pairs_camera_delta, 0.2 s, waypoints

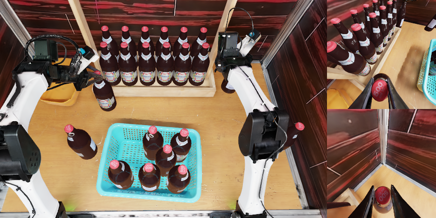R 328 -216 859, 67 -31 67, 65 69 -33, 36. L -242 -125 798, 69 -8 72, 50 78 -39, 29. Camera 867, 3 -48 -88

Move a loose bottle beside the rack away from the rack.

R: position x=-1 y=+4 z=+8 rotation rx=-1.2 ry=-0.4 rz=-0.4 grip=-15 | L: position x=+2 y=+8 z=+3 rotation rx=-1.1 ry=+0.0 rz=+1.0 grip=-29
